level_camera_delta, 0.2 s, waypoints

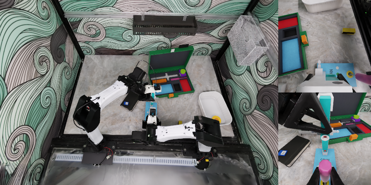R 66 821 334, 8 33 94, 100 0 -8, 17. L 75 787 429, 71 71 -4, -9 3 -100, 39. Camera 956, -1 86 51, 100 1 0

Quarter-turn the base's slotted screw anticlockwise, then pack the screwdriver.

R498503498500501500484 L500500500500501500487
